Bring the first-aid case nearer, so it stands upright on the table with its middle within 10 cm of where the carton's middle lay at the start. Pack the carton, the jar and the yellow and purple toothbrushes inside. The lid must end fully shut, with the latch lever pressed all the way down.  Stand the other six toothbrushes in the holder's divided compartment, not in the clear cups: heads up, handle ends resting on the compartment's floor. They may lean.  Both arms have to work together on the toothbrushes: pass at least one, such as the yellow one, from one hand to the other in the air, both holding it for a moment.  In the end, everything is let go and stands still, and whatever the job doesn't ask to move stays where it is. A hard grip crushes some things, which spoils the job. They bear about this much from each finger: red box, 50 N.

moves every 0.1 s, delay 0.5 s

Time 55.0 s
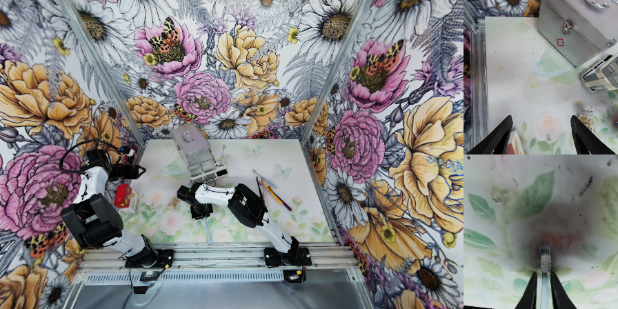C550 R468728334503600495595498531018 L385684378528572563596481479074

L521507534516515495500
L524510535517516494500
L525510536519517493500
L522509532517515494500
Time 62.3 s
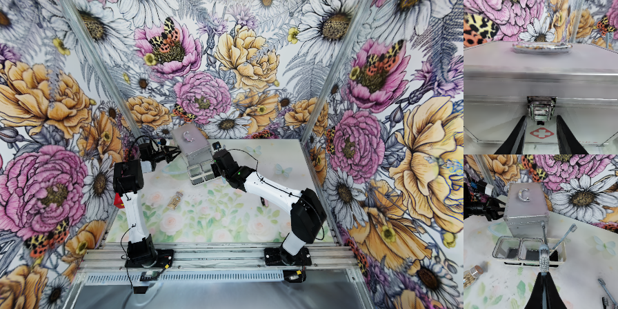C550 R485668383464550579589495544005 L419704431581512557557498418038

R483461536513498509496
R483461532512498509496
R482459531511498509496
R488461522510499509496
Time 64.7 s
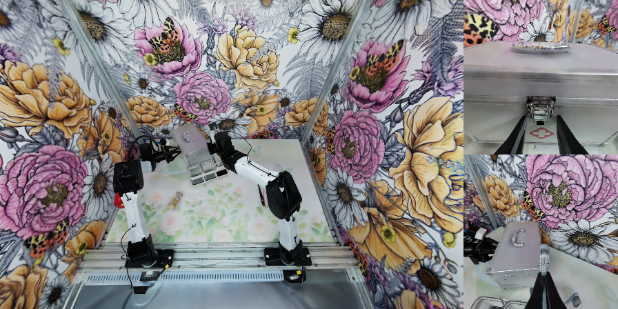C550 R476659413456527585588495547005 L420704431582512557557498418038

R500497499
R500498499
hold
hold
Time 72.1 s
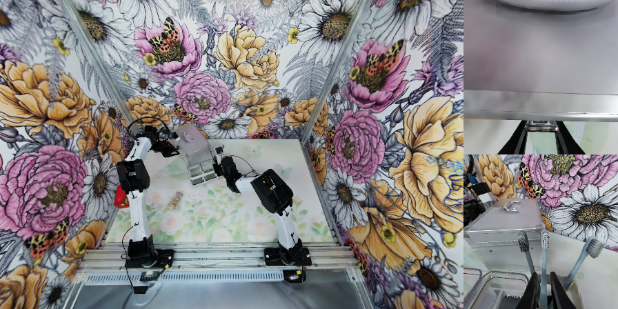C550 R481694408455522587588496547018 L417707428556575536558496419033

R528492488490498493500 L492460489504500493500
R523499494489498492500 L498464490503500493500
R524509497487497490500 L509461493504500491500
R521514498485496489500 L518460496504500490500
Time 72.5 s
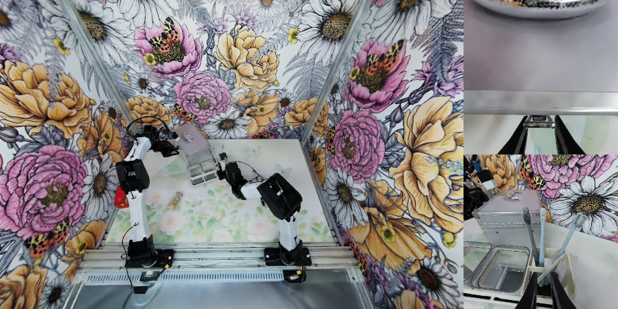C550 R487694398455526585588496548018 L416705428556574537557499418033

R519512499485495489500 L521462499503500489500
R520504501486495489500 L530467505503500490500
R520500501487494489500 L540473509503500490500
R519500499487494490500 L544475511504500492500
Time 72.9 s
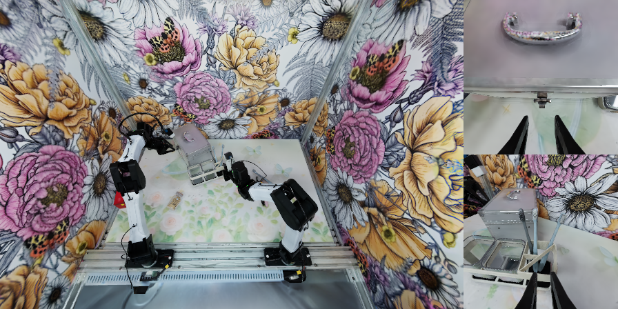C550 R494690394456532583587496548018 L413695427558570541557501418033

R520503498486494489500 L546475513504499492500
R520504498485494489500 L544477513504498493500
R520503498485494489500 L539481514503497493500
R524508498483493487500 L525487510502497495500
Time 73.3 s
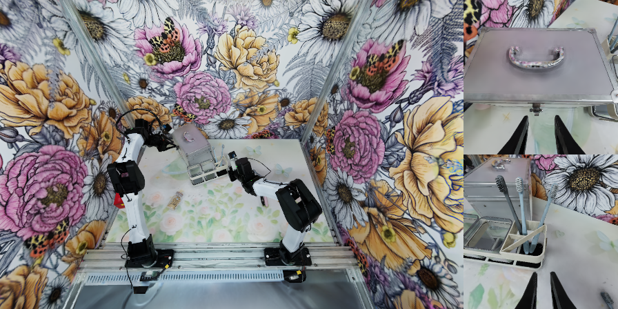C550 R502696394458550576586494551018 L418687427563564544557499418033

R528516497479492485500 L512490507501497496500
R532524496475492483500 L502493505500497498500
R534526494473492482500 L497494503500497499500
R534525491473492482500 L497495503
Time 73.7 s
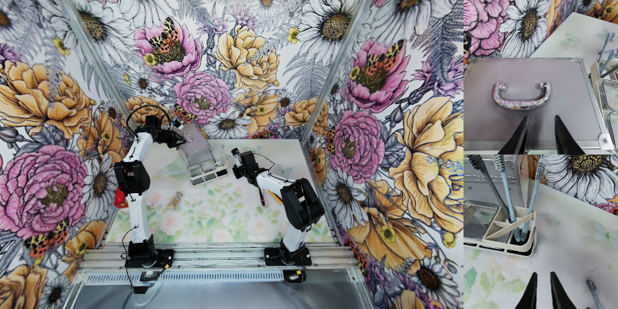C550 R509697396462564567584493555018 L433682430568558545555500417033

R534524488473491482500 L497495503
R535523486472491483500 L497495502
R537522486472491483500 L497495502
R527517484478493487500 L497496502
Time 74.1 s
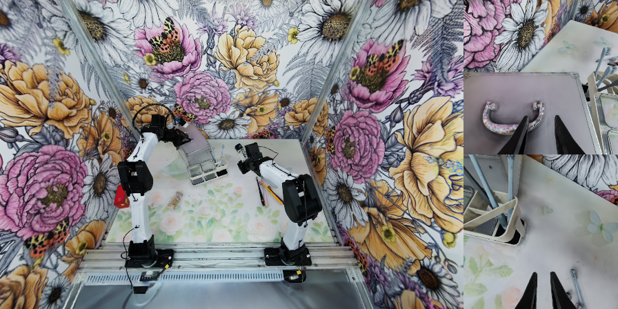C550 R517699400468578554581492559018 L439680432570556545555499417033

R526515483479494487500 L497496501
R525513482480494488500 L497496501
R524511489481494488500 L498496501
R519509487485496491500 L499497501
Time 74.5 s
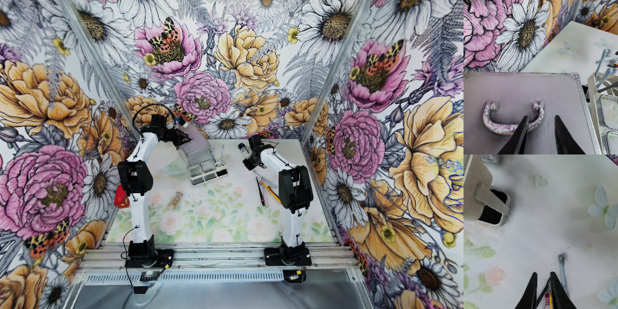C550 R527704402479592534576493565018 L439680432570556546556498417033

R520508485486497491500 L500498501
R517506485487497492500
R516505489488497493500
R516506491488497493500
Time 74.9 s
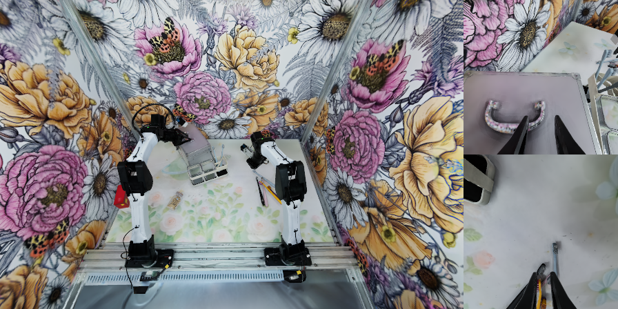C550 R534708402488598518572496569018 L439680432569555546557498418033

R516506489488497493500
R515505489488497493500
R514505488488497494500
R512503487490498495500
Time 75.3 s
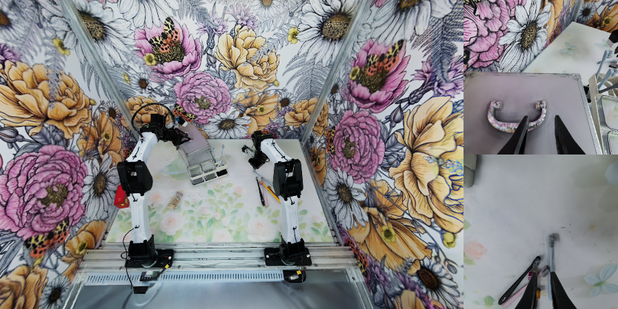C550 R538710401494599509571497571018 L439679433569555547557498418033

R509503487492498496500
R507501487493499497500
R505501488494499498500
R505501489494499498500
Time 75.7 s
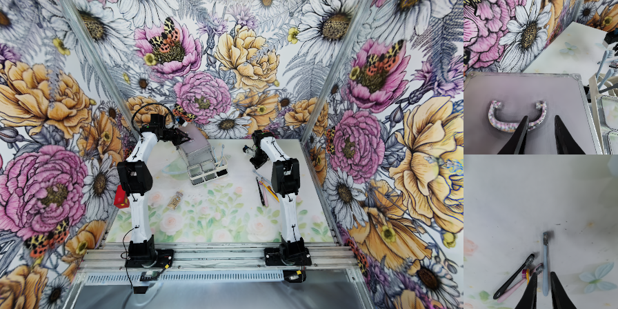C550 R541711403499600504569498572018 L438679433569555547557499418033

R505501490494499498500
R504501491495499498500
R503501494497499499500
R502501496
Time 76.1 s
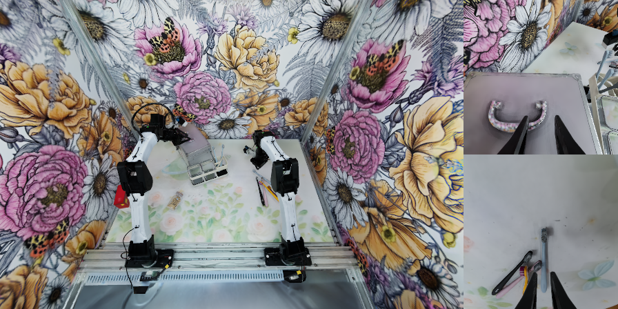C550 R542712402501600501569499573018 L438679433569555547557499418033

R501501498
hold
hold
hold
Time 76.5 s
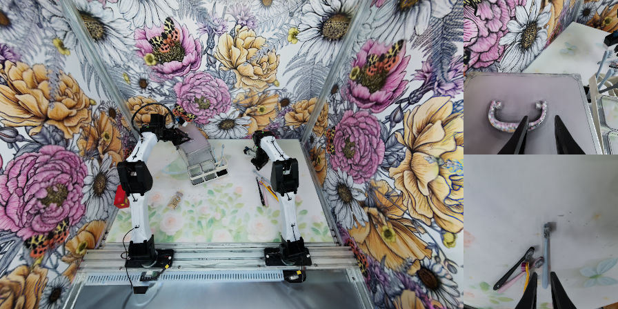C550 R543712401502600497568500573018 L438679433569555547557499418033

R502514501 L505506503
R504525502 L510510506
R504528504500501500500 L512512508
R503525507 L513517509
R500522509503501501500 L514521509
R499521507 L512525509497501499500
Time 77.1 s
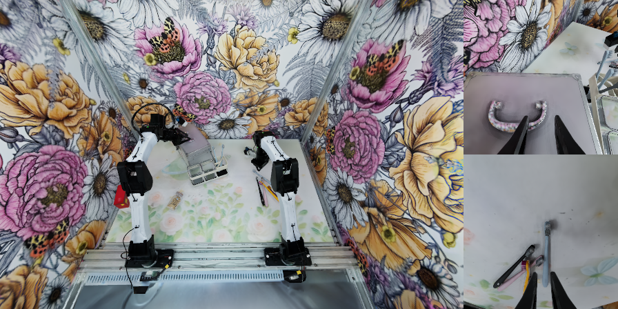C550 R544712400503600496568501574018 L438679433569555547557499418033

R499519506 L510529509496500499500
R499515506 L507531508495500499500
R499513505 L508533507494500500500
R499512505 L508533506494500500500
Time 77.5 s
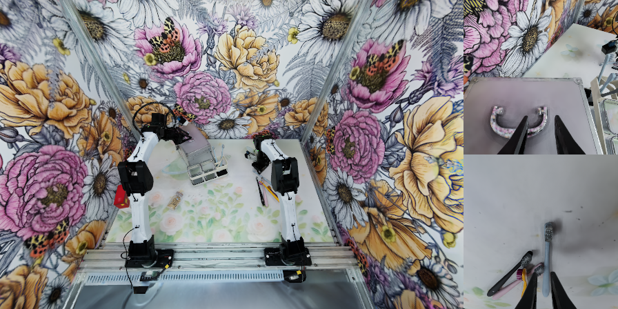C550 R545719399503600493568502573018 L440677434569554549557502418033

R499513504 L509534506495500500500
R499513503 L509534506495500500500
R499512503 L508534505495500500500
R499509502 L506535504493500500500
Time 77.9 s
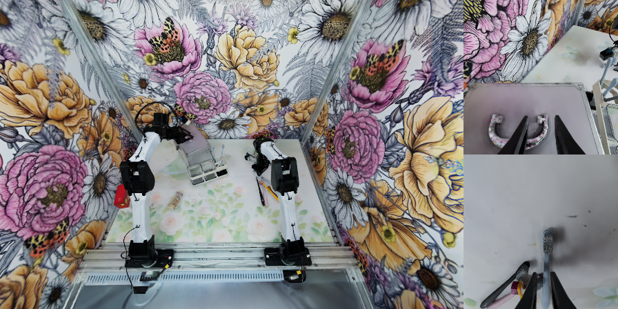C550 R545724399503600494568502573018 L442678436569553549557503418033

R499506503 L505536503493500500500
R499504503 L504535502492500500500
R499504502 L504531501493500500500
R499504502 L504529501494500500500
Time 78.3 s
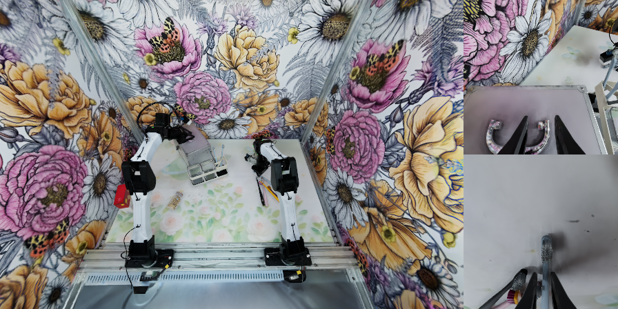C550 R545727399503600495568502573018 L444678437569552550557504418033

R499504502 L504529501494500500500
R499503501 L504526501494500500500
R499503501 L502520500495500500500
R499503501 L501510499
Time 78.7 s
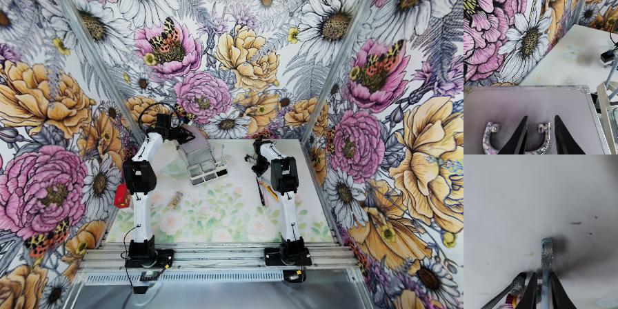C550 R545728400503600495568501573018 L444680438569553550557504418033

R499503501 L499506498
R499503501 L499506498
R499503500 L499506498
R499503500 L499506498
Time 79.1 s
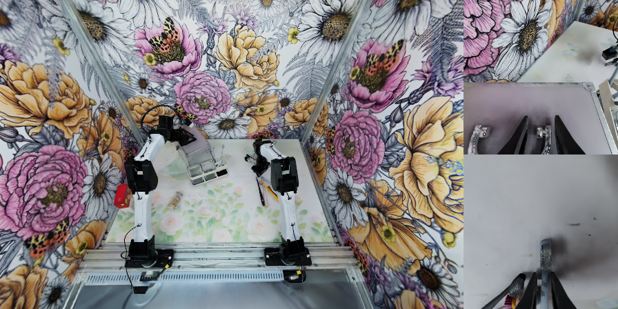C550 R545728400503600496568501573018 L445685438569554548556501417033

R499503500 L499506498
R499502500 L499506498
R499502500 L499506498
R499502500 L499506498
R499503499 L499505498
R499502500 L499505498
R499502500 L500505498
R500502500 L500505499
R499502500 L500504499
R499502500 L499504499
R499502500 L499504499
R500503499 L500504499
R499502500 L500504499
R499502500 L500504499
R499502500 L499504499
R499502500 L500504499
R500502499 L500504499
R499502500 L500504499
R499502500500500500482 L500504499499500500466
R499502500500500500482 L500504499499500500466
R498502498499500500494 L499504500499499500484
R499502497499500500494 L499504500499499501483
R499502498499500500494 L499504500499499501483
